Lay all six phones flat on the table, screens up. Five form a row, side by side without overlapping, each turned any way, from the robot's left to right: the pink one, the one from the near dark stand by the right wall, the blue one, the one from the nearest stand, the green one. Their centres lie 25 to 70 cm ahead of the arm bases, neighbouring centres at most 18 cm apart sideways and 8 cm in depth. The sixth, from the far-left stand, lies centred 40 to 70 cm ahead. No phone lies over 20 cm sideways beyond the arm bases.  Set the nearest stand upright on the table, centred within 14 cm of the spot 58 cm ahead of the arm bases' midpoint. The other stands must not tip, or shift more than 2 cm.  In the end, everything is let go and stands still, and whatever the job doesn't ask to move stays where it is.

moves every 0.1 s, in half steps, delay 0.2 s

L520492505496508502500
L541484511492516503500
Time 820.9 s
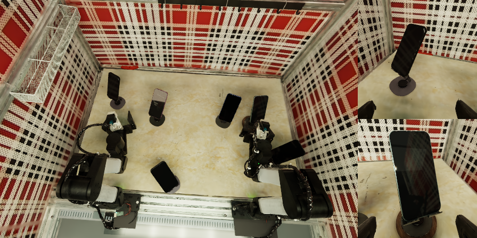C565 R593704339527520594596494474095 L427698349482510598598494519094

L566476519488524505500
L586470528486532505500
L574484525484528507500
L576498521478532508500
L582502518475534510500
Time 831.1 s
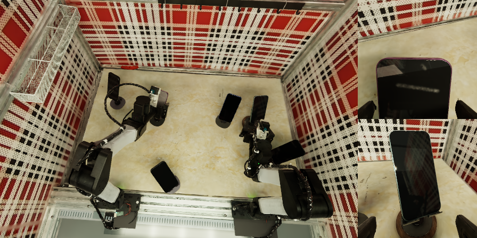C565 R593704339527520594596494474095 L475700368534550579592499461093

L503490508
L500492506
L500496504
hold
hold
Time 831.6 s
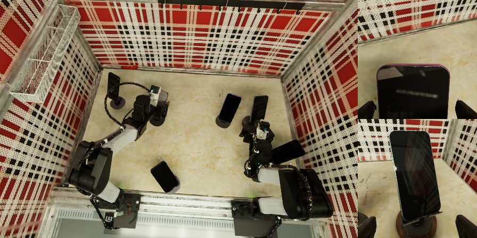C565 R593704339527520594596494474095 L476699369535548580592500460093

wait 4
L496504500
L494508500
L496508500500500500460
L498508498500500500460
L500506496498502500471
L500506496498500500477
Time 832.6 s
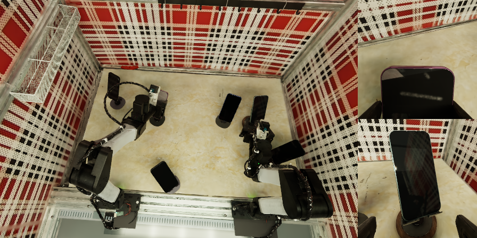C565 R593704339527520594596494474095 L475699370535547581592500460074

L500506496498500500476
L498506496498500500476
L500506496
L500506496
L500506496
L500506496
L500506496
L500506496
L500506496
L500506496
L498506496
L500506496
L500506496
L500506496
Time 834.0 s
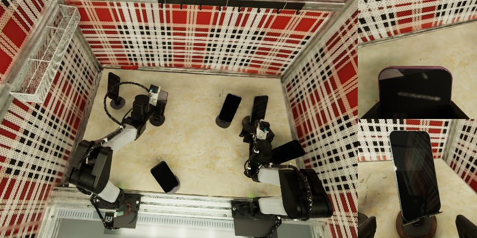C565 R593704339527520594596494474095 L475698370536547581592500460072

L498506496
L500482500
L502460504
L505430510494496502490
L505404514492494501490
L509398509498492500490
L510400505504490498490
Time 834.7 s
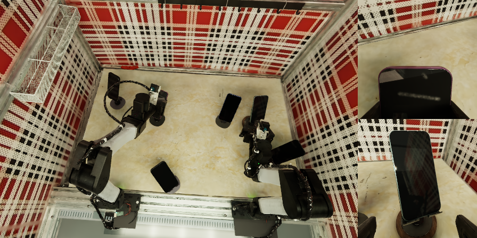C565 R593704339527520594596494474095 L475699370535551579592499460072

L514434477502488498490
L517462455498484498490
L514478439496482498490
L507490429494480498490
L501498430492478501490
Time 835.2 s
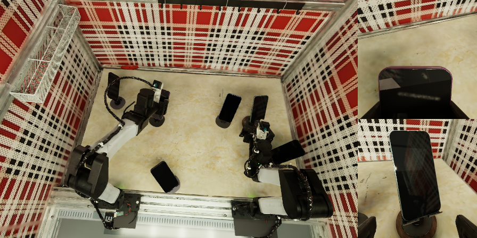C565 R593704339527520594596494474095 L478694366531559574593498463071

L497486454496478498490
L495486454496478500490
L494490448494478500490
L495498434490478501490
L496492448492482501490
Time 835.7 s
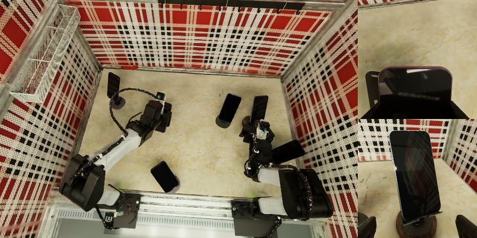C565 R593704339527520594596494474095 L480700353525568569595496470071

L492498448490480501490
L490504445488478503490
L491514430482478505490
L490504447488482505490
L489514453484480505490
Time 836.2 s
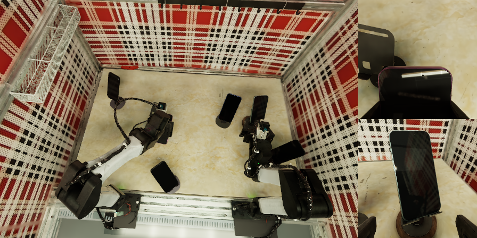C565 R593704339527520594596494474095 L482706338518577561597496477071

L487524453482480505490
L490530451480482507490
L492550467475482510490
L491562485473484510490
L494556496477486510490
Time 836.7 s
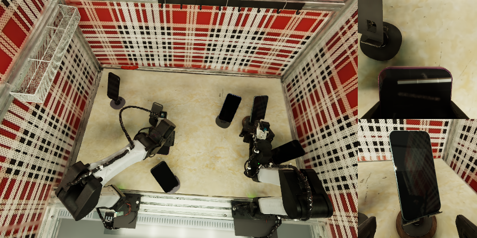C565 R593704339527520594596494474095 L482712328513585552599495484071

L503534508480490503490
L508514522486490501490
L510508527490490499490
L508510522490492501490
L503510514490494503490
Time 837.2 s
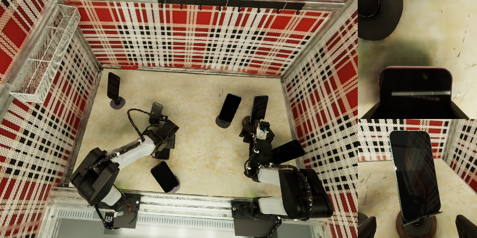C565 R593704339527520594596494474095 L481725325504593536600499491072

L501500512494496502490
L501498512
L501498510498496500490
L501504510
L501508510498496502490
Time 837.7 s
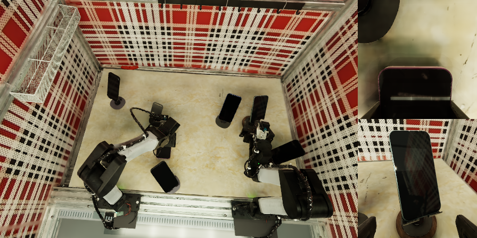C565 R593704339527520594596494474095 L481729326503595531600499493072

L503502512
L501500510
L498500506
L498500506
L498498506
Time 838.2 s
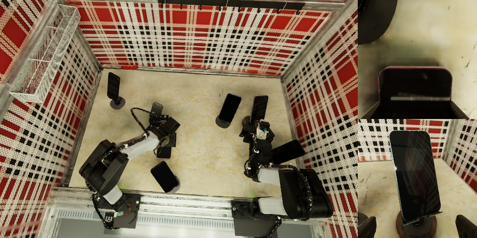C565 R593704339527520594596494474095 L482730327504595530600499493072

L498498506
L496498504
L494500500
L494500498
L494500498
L494500498
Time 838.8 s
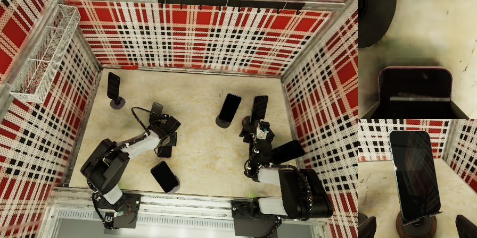C565 R593704339527520594596494474095 L482730328503595530600499494072

L494500498
L494500498
L496500498
L496500498500500502524
L496500498500500502524
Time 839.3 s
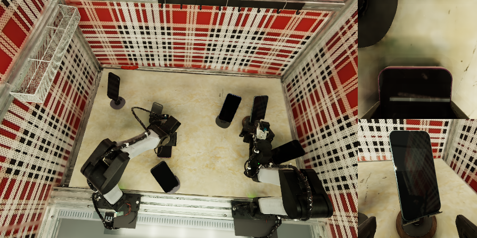C565 R593704339527520594596494474095 L482730328503595530600499494072

L498500500500500500519
hold
L502498504
L502498504
L502478504
L502456504504502498500
L499438508510506495500
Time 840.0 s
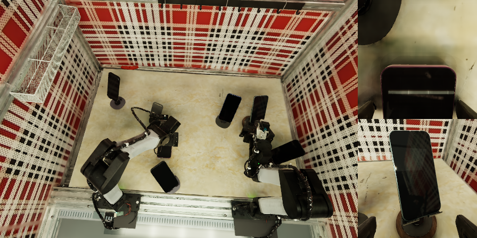C565 R593704339527520594596494474095 L481731327501596529600500495094

L493420515518508493500
L467412536527514490500
L444414552531518492500
L430434557532520494500
L438452555530524494500
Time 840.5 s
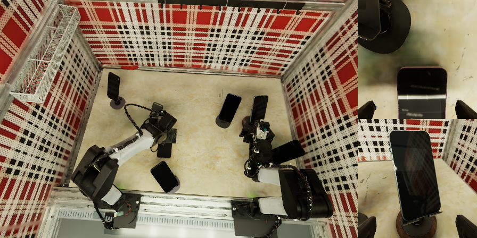C565 R593704339527520594596494474095 L478720331505593536600497494094

L454462553528528492500
L458462555529530490500
L458458557533530488500
L458454557535532487500
L462452559535532487500
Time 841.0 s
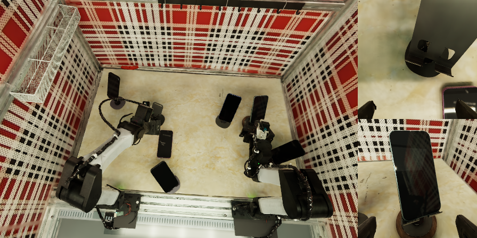C565 R593704339527520594596494474095 L460714341508587548599497489094

L462448561537534487500
L464448561537534487500
L462448559539534487500
L464448559539534487500
L464450559537534489500
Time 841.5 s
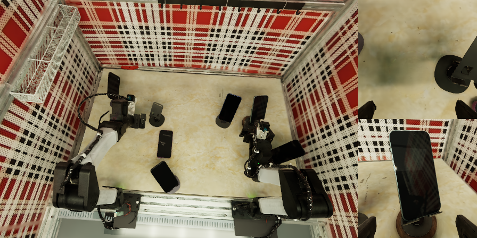C565 R593704339527520594596494474095 L444709351516579559598495481094

L464452561537536489500
L465444567539536491500
L463432573543536491500
L486436557538532493500
L486438555538530493500
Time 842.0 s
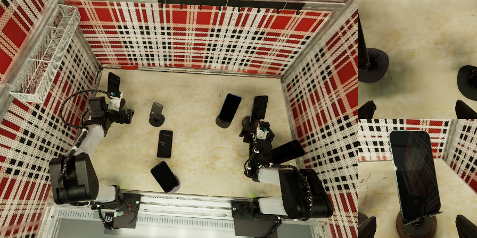C565 R593704339527520594596494474095 L430706359525570567596492472094

L480438554538530493500
L462436563540530493500
L452436564540530493500
L464436557538530495500
L479440548536530495500
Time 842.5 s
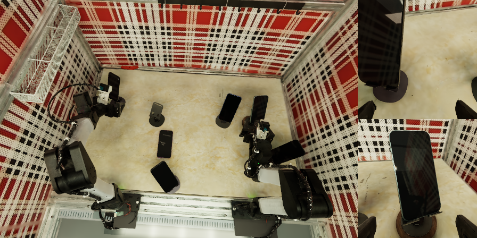C565 R593704339527520594596494474095 L418701368533560573593492464094

L491446537532528496500
L498452530528526496500
L500456526526522498500
L502458522524520498500
L501462520522520498500
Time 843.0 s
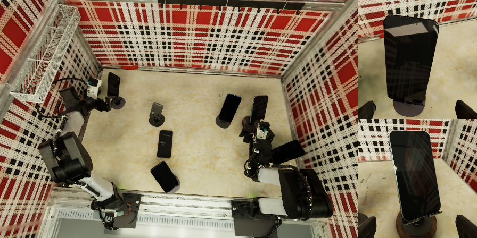C565 R593704339527520594596494474095 L410697375540551576590494457094

L501462520522518498500
L501464520522518498500
L503466518520518499500
L503464518520518499500
L507466514518516499500
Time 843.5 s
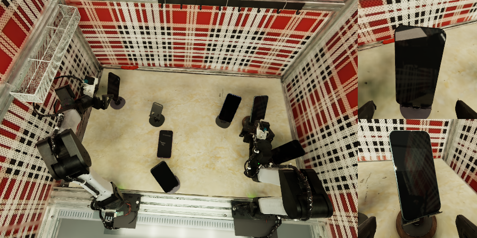C565 R593704339527520594596494474095 L407695378543547577589495454094

L513470509516514499500
L517474507514514499500
L517474507514514499500
L517474507514514499500
L517474507514514499500
L513476507512512499500
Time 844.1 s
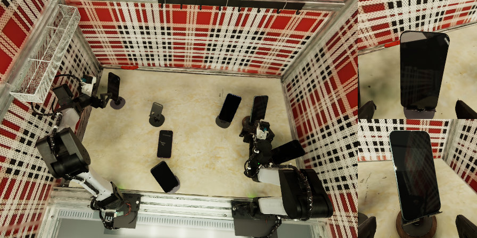C565 R593704339527520594596494474095 L406694379544545577588496452094

L510482505510508499500
L506488504508506499500
L504496502
hold
L500504500
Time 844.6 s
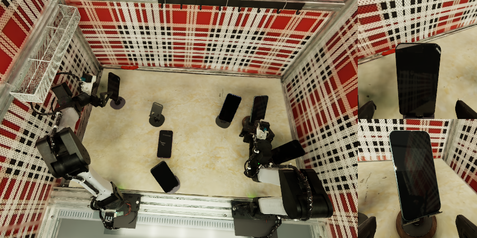C565 R593704339527520594596494474095 L407691380549540577585498447094

L500506500
L500504498
L500504498
L500504498
L500504498
L500504498
L500504498
L511512515
L522520532
L518520531
L521516537
L513502539500494502500
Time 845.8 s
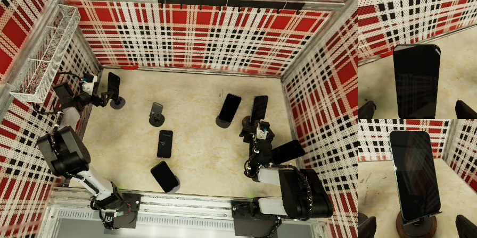C565 R593704339527520594596494474095 L408692381550540577584498446094

L509498541502494502500
L509498541502494502500
L506500534502494502500
L502498530502494502500
L502494528502494502500
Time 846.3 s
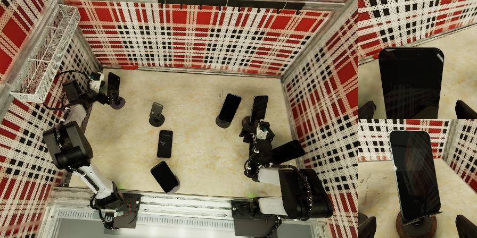C565 R593704339527520594596494474095 L414697387551541576584496445094

L502492528504494502500
L504494528504494502500
L504496528502494502500
L502494524502494502500
L497490518502494504500
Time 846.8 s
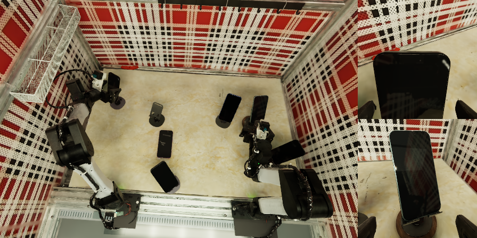C565 R593704339527520594596494474095 L415698390551540576584496446094

L495488514502496504500
L495486514504496504500
L495486512
L495490510
L497490510
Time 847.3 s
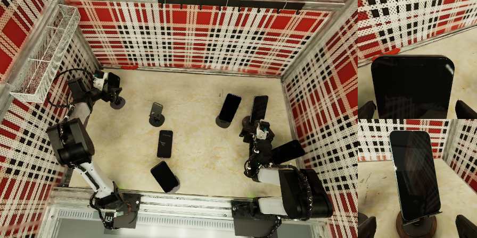C565 R593704339527520594596494474095 L416698391550541576584497446094

L499492508
L500496506
hold
hold
hold
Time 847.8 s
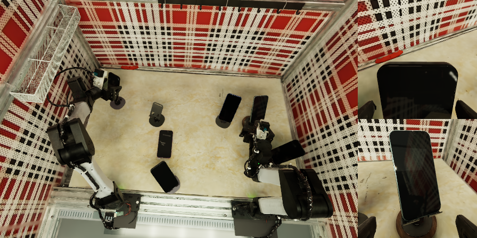C565 R593704339527520594596494474095 L415697392549540577585499447094

hold
L500500500500500498460
L498500500500500500460
L500500500500500500471
L500500498500500500477
L500500498500500500477
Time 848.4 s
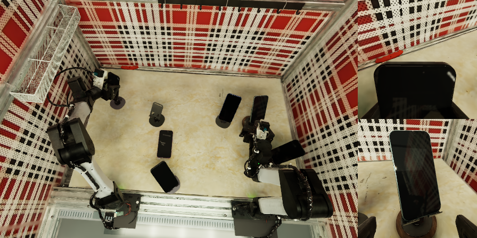C565 R593704339527520594596494474095 L415697392549540578585498448071

L500500498500500500477
L502476502
L504452506
L507428510492496501490
L509408513488492503490
L518414503484490505490
L523428488482490505490
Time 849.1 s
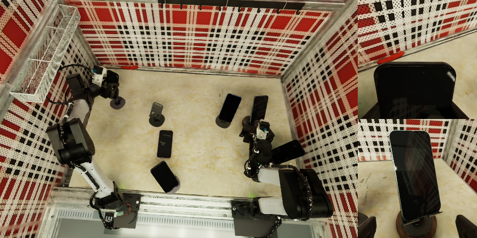C565 R593704339527520594596494474095 L415693394547542577586497449071

L541460459472486506490
L554472440469482508490
L544466447479484510490
L546478441479482510490
L542500437475480510490
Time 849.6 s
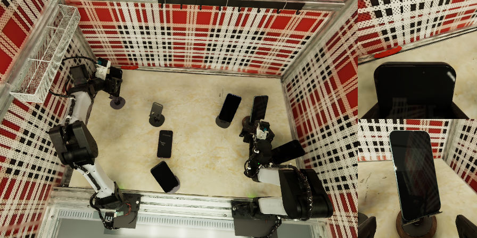C565 R593704339527520594596494474095 L422688393541556572589493455071

L537512435473478510490
L541522435469478510490
L541522435469478512490
L530518442473478512490
L522532442471478512490
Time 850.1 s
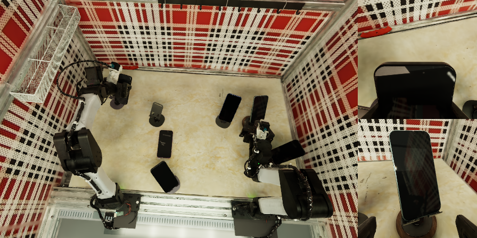C565 R593704339527520594596494474095 L432692384531570564593491464071

L514544445469476512490
L506542449471478512490
L503556454469480512490
L499572458463480513490
L495576464465480513490
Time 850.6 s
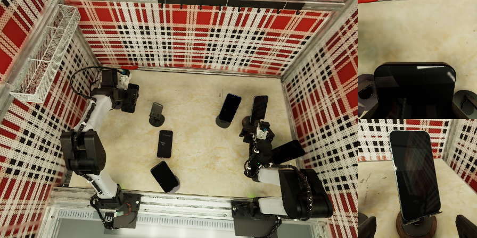C565 R593704339527520594596494474095 L439700377521582554596492474071

L494588466461480513490
L492576472463482513490
L490558479469484512490
L491550481471486512490
L490544477473488512490
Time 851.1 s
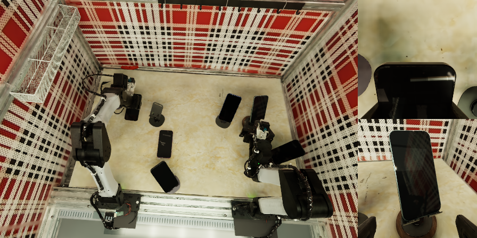C565 R593704339527520594596494474095 L440715372511592536599494485071

L492538476475490512490
L492532476477490510490
L492526476479492510490
L492516476482494507490
L492514476486496507490
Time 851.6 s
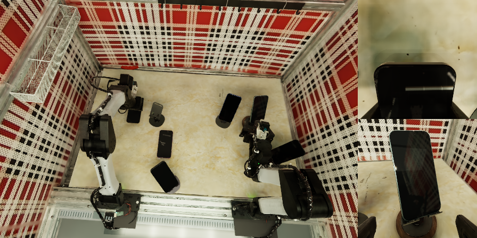C565 R593704339527520594596494474095 L439725372505597524600497491071

L492514476488496505490
L494516478488498505490
L494520478488498505490
L494518478488498505490
L495510480490498505490
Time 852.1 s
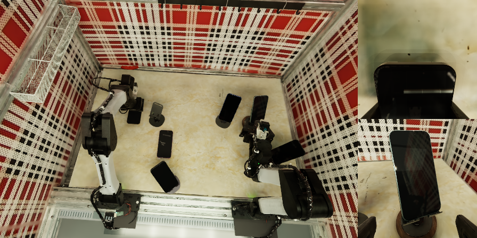C565 R593704339527520594596494474095 L439729372504598520600498494071

L495504482492498505490
L495502482492498505490
L495502482492498505490
L495502482494498504490
L497500486494500502490
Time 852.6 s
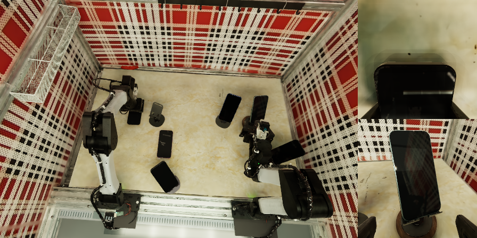C565 R593704339527520594596494474095 L439730371503598519600498494071

L497500488
L499500490
L500498496
hold
hold
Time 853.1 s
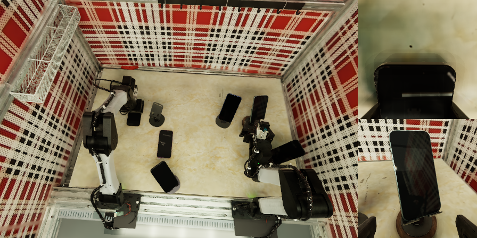C565 R593704339527520594596494474095 L438731369501599516600499495071

hold
hold
R507492512498492502500 L500498500502500500524
R516482521496482504500 L500498500502500500524
R519466535494474504500 L500498500502500500520
R511448543494464506500
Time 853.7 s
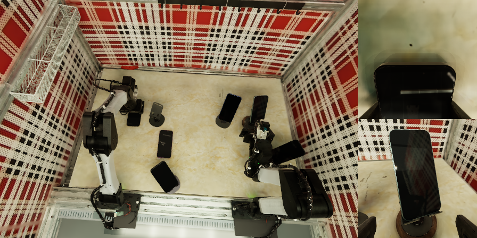C565 R593704339526521594597495475095 L438731369501599515600499495084

R499444540492456507500
R492450533488450507500
R494464523486452507500 L500480500
R495474516486456507500 L500462500
R488490507488468507500 L498432496498500500500
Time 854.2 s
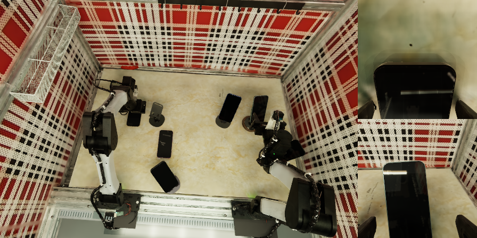C565 R600694346511521597599498489095 L438731369501599516600499495093

R482498499492478505500 L498408494
R480502497494484502500 L498406496498500500500
R490496499498490500500 L499416484498500500500
R496492500 L500434474
R498488500 L500448468496500500500
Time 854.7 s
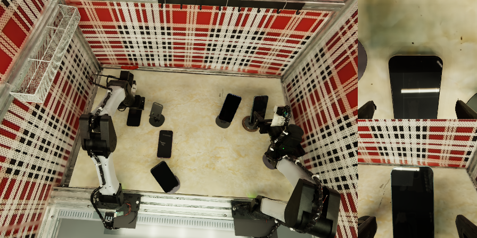C565 R600692348494527596600502506095 L438721369501599516600500495093

R502488502 L502452476
R502486502 L503458482
R502488502 L503468486
R502492500 L501476488500500500500
L501476488
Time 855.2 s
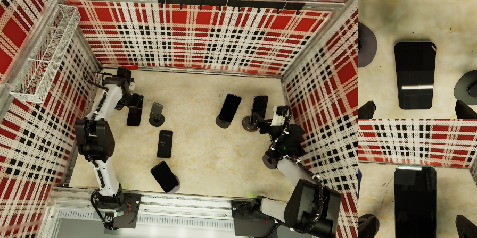C565 R599691348491527596600502509095 L438711366501599516600500494093

L499474488504500500500
L499474484
L499478482
L499486490
L499494490
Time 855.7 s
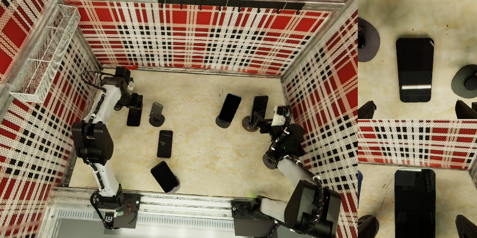C565 R599690348491527596600502509095 L438707364501598518600500494093

L499500490
L499500492
L499498492
L499498492
L500498494
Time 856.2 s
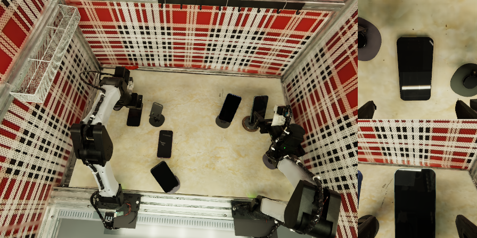C565 R599690348491527596600502509095 L438707363501598518600500494093

L500496496
L500496498
hold
L500496502
L500496502
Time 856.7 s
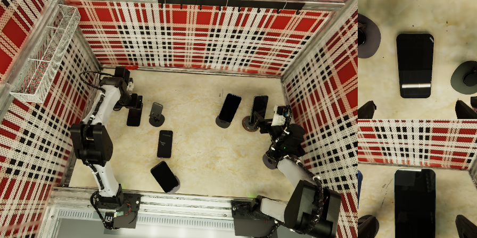C565 R599690348491527596600502509095 L438707362501599517600500494093

L500498504
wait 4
R497506520
R495512542
R495512540
R495514544
R493508543502502502500
R493506549
R493506543
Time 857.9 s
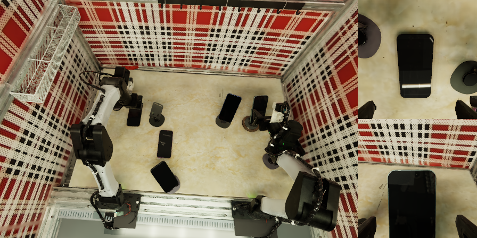C565 R600693352492528596600502508095 L438706362501599517600500494093

R492506533
R492504529
R492504529
R492506529
R494508527
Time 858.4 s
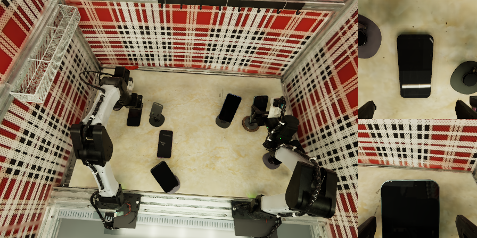C565 R599694359492528596600502507095 L438706363501598517600500494093

R492508527
R493506521
R491504515
R493502511
R493504511
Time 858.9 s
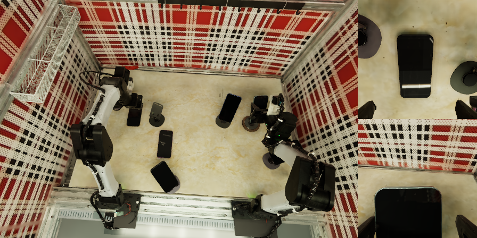C565 R599695362493528596600502507095 L438706363501598517600500494093

R493504511
R493504509
R492504507
R496502504
hold
hold
